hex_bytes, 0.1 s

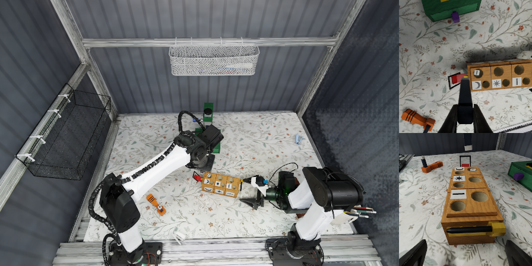R 192 836 353, -93 25 26, 27 1 96, 92. L 2 691 398, 8 95 30, 95 1 -31, 17. Camera 880, -1 77 63, 100 1 0

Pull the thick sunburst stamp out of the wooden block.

8008008008008008000008017DB7F47FB811807FFF
